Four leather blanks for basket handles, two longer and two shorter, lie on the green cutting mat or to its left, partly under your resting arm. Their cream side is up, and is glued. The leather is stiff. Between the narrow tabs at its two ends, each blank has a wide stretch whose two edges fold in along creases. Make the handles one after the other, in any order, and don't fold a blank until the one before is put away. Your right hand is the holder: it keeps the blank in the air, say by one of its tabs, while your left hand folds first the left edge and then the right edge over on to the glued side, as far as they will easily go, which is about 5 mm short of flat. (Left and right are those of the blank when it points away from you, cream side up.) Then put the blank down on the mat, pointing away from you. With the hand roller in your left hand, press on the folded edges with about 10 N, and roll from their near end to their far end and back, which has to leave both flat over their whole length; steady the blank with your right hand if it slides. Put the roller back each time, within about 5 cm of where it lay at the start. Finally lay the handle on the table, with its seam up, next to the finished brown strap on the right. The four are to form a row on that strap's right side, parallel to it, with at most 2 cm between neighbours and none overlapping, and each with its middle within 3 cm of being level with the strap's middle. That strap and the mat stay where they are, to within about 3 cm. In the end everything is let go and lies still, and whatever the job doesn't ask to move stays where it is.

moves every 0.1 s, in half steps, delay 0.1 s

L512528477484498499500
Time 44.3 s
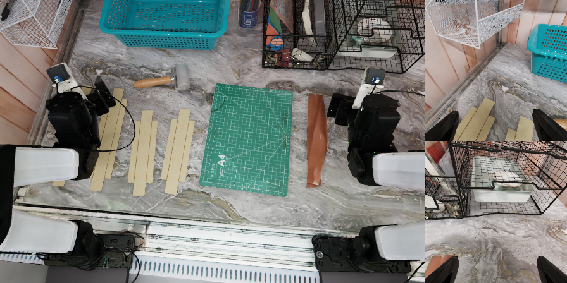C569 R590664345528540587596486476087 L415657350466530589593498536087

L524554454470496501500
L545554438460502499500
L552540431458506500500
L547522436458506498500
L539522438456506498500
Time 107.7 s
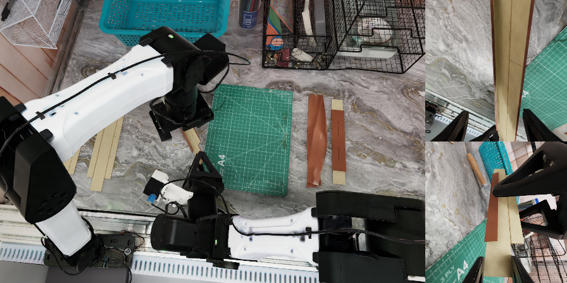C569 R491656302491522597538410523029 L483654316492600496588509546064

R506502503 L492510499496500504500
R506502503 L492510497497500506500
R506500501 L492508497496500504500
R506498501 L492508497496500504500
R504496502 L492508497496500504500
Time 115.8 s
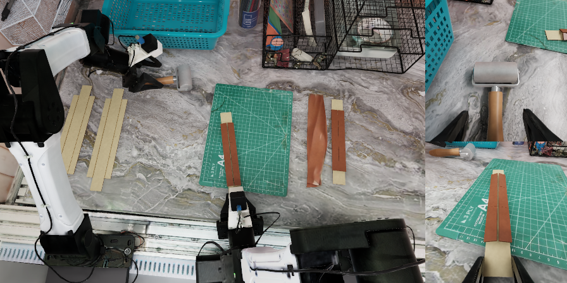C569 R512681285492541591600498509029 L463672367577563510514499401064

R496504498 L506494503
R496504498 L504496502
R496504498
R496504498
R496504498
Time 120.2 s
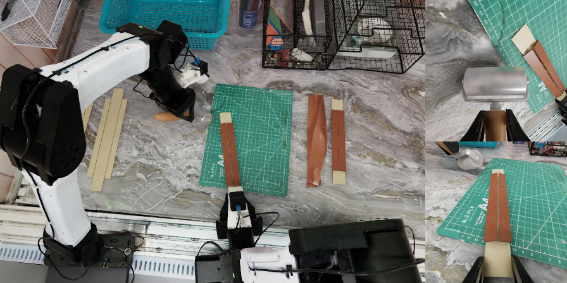C569 R512681285492542591600498509029 L484669328524595478580468450022

L545424394450432550490
L545438388446432551490
L544454384442434551490
L548456383442436549490
L572468404453446538490
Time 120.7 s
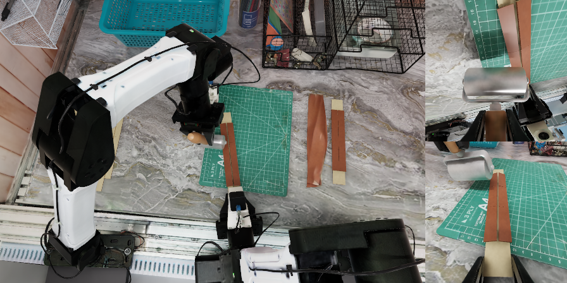C569 R512681285492542591600498509029 L496663308507590456599487489022

L592480420464456527490
L583498435475470516490
L565512442481480512490
L532512455485486507490
L518518470490490503490
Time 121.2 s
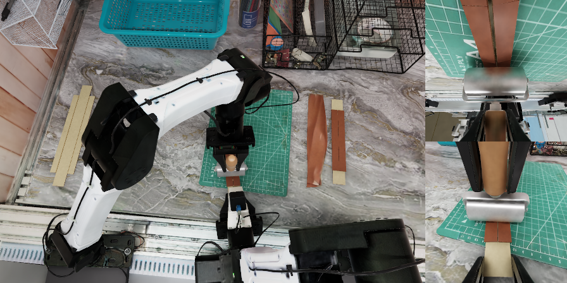C569 R512681285492542591600499509029 L510667295503582443600501506022

L509522483494494501490
L503526488
L502526500506502501490
L501526508510504503490
L499526514512504503490
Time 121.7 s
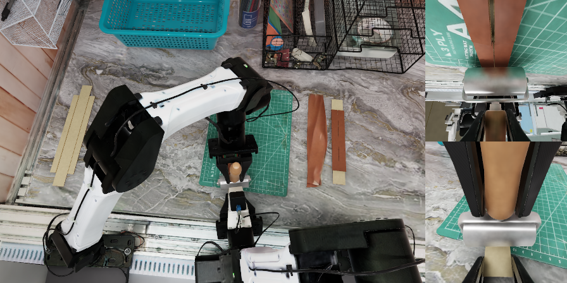C569 R512681285492542591600499509029 L511667290506577436599501511022

L499526516512504503490
L499526516512506503490
L499526516512506503490
L499526516512506503490
L499526516512506503490
L484530529518508504490
L469534541525510506490
L467534561531510505490
L469532581539510507490
L466532601541510511490
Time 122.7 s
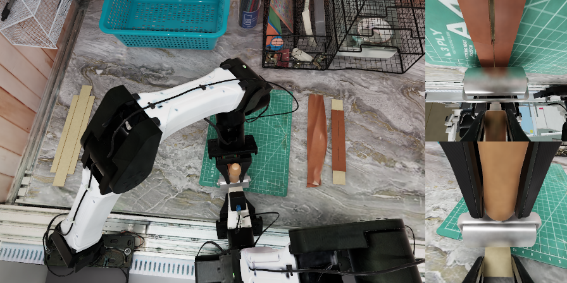C569 R512681285492542591600499509029 L511667291507578437599500511022

L466534621545512510490
L467534629545512510490
L470534623541510509490
L472534615539512511490
L473534611539512509490
